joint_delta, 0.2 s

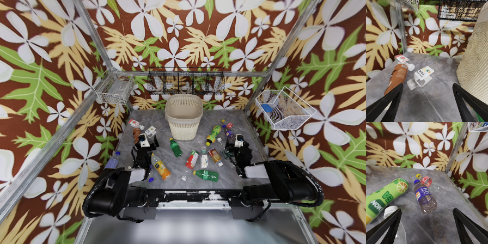R joints 3 86 9 64 13 -4, 346 -316 97, 96 -17 -23, -14 -98 14, 96. L joints -8 80 9 64 -18 -7, 344 304 131, 98 16 -13, 17 -98 8, 96. Camera -48 64 797, 63 0 -78, 0 -100 0

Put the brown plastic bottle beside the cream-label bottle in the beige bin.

R510444506412495501500 L524468522416527494500
